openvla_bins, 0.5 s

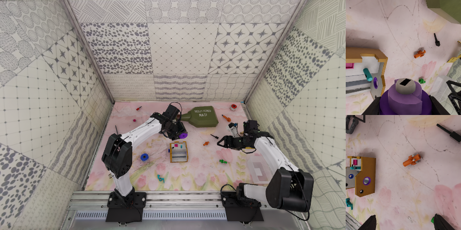R 297 175 829, -55 27 79, 83 26 49, 65. L 57 118 844, 56 42 71, 76 -60 -25, 54. Camera 882, 0 -63 -77

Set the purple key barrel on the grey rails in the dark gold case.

129 128 128 127 129 129 180 129 143 127 169 139 186 36
